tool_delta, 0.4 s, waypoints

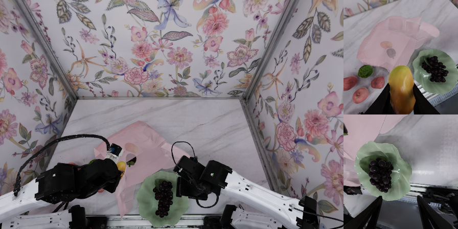R 62 745 224, -24 97 9, 97 25 -5, 68. L -199 661 274, 26 78 57, 91 1 -42, 37. Camera 884, 0 77 64, 100 -1 0

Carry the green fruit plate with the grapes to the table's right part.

R498524498530493500482 L500500500500500500495
